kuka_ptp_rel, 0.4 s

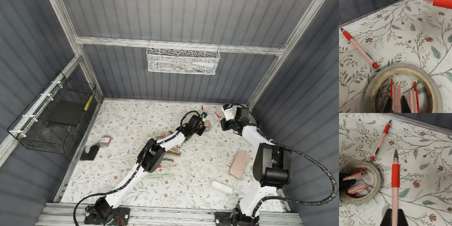R joints -6 110 77 -13 -15 -19, 512 -304 100, 68 21 -71, 32 -95 3, 8. L joints -43 162 136 -2 1 0, 536 -194 22, 63 -61 -48, -69 -72 0, 12. Camera -69 31 871, 63 0 -77, 4 -100 2

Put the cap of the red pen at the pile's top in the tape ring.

R: PTP_REL {A1 0.00, A2 0.00, A3 0.00, A4 0.00, A5 0.00, A6 -0.07}
R: GRIP(0.0)
L: PTP_REL {A1 0.05, A2 0.05, A3 0.03, A4 -0.16, A5 -0.19, A6 0.01}
L: GRIP(24.4)
